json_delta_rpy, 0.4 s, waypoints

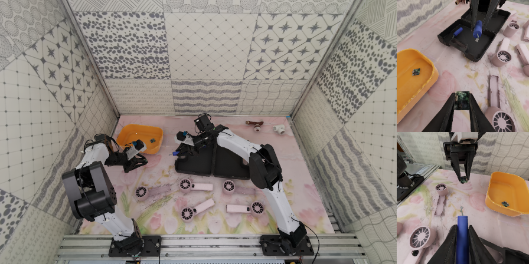R 368 144 139, -21 85 -48, 97 24 0, 18. L 328 313 126, 32 -68 -66, -90 -44 2, 26. Camera -120 62 886, 64 -1 -77, -1 -100 1

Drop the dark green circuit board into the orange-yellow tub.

{"right": {"position": {"x": 74.7, "y": -79.3, "z": -25.3}, "rotation": {"roll": -9.5, "pitch": -0.3, "yaw": -14.7}, "grip": 0.06}, "left": {"position": {"x": 104.9, "y": 13.1, "z": 9.6}, "rotation": {"roll": 1.1, "pitch": 0.1, "yaw": 2.7}, "grip": 0.13}}
